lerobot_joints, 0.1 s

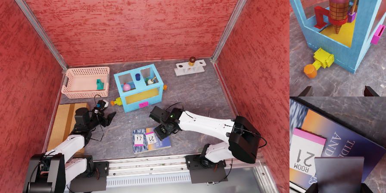R joints 55 82 52 -51 -3 24, 146 -90 68, 6 14 -99, 52 -85 -9, 47. L joints -4 66 14 23 33 16, 290 194 98, 70 -59 -41, -65 -76 -1, 59. Camera -119 4 887, 53 -1 -85, -6 -100 -2
{"right_j1.pos": 55.3, "right_j2.pos": 81.6, "right_j3.pos": 51.5, "right_j4.pos": -50.9, "right_j5.pos": -2.8, "right_j6.pos": 23.8, "right_grip.pos": 53, "left_j1.pos": -3.7, "left_j2.pos": 66.0, "left_j3.pos": 14.0, "left_j4.pos": 22.8, "left_j5.pos": 32.6, "left_j6.pos": 16.4, "left_grip.pos": 66}

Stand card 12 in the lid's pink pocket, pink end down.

{"right_j1.pos": 50.2, "right_j2.pos": 71.2, "right_j3.pos": 43.1, "right_j4.pos": -34.3, "right_j5.pos": -10.9, "right_j6.pos": 8.4, "right_grip.pos": 48, "left_j1.pos": -10.8, "left_j2.pos": 58.1, "left_j3.pos": 8.5, "left_j4.pos": 22.4, "left_j5.pos": 41.4, "left_j6.pos": 14.6, "left_grip.pos": 80}
